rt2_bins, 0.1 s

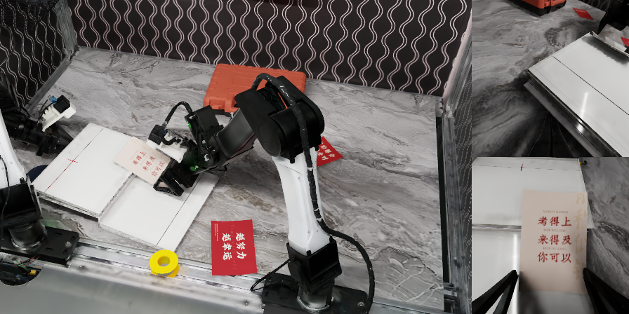R 245 79 38, 11 75 -66, 99 -12 3, 93. L 293 344 24, 33 -75 -57, -84 -51 20, 0. Camera -569 -286 938, 70 17 -70, 23 -97 0

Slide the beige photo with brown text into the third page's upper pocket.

0 128 128 129 128 125 127 0 128 128 128 128 128 128 255
